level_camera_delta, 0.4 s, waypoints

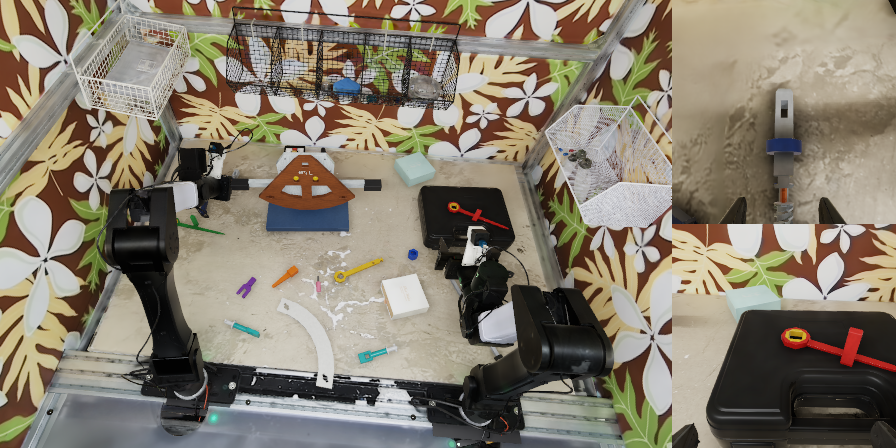R 330 776 487, 2 20 98, 100 -2 -2, 95. L -299 822 705, 12 70 71, 98 1 -18, 42. Camera 876, 2 82 57, 100 -3 0

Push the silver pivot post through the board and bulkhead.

R500500500 L504514515500500500501
